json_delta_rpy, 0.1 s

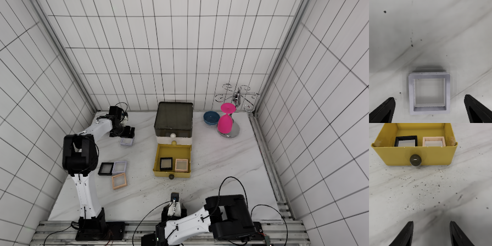R 89 -24 71, 79 -5 -62, -6 -100 0, 50. L 495 294 61, 36 -3 -93, -9 -100 0, 91. Camera -127 -62 902, 65 0 -76, 0 -100 0

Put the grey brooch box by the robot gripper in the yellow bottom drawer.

{"left": {"position": {"x": -0.2, "y": 0.5, "z": -6.2}, "grip": 1.00}}
